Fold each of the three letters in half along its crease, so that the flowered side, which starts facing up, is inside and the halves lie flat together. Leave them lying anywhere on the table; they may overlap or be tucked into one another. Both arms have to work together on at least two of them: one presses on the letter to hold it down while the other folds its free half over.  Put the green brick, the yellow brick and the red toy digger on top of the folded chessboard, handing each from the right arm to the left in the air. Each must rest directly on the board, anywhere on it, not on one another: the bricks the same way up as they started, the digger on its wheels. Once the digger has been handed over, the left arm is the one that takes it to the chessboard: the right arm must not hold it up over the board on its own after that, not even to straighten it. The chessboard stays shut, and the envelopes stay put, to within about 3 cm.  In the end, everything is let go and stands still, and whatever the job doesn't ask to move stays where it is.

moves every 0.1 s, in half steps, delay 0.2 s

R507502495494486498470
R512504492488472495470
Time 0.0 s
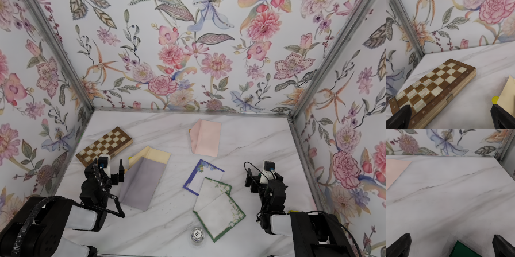C551 R574697349509534593600498491095 L414687354488515598597521508094

R516504490485458493485
R505498491485448493500
R494498495485440493500
R488502490482436493500
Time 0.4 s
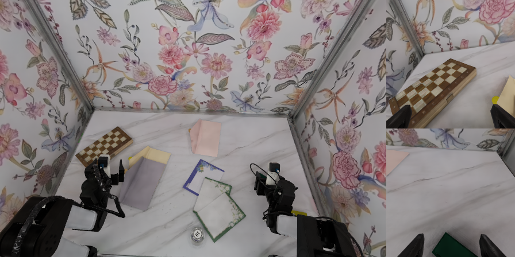C551 R579698347503540591600496498065 L414687354488515598597521508094

R486504486481436495500
R485506480481436495500
R485510477480436496500
R486518473477436499500
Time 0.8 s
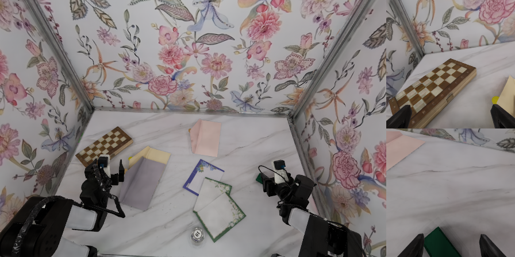C551 R583698346484548586597493522065 L414687354488515598597521508094

R487522469474436500500
R485520464476438501500
R477514465482452503500
R477512462483456504500
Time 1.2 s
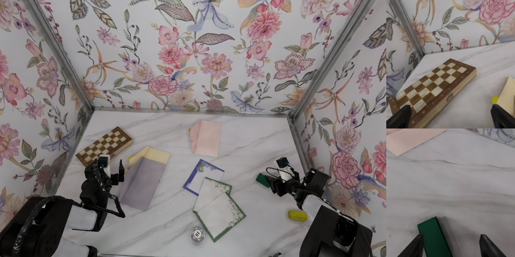C551 R586699346465557574588492548065 L414687354488515598597521508094

R478510464484458507500
R490504474485462506500
R493502474485462506500
R490502468484462507500
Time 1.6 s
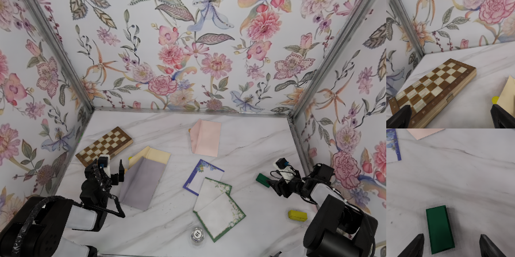C551 R587701343453564561576494565065 L414687354488515598597521508094

R490502468484462507500
R486502470487474510500
R482500472490482510500
R482498475492490509500
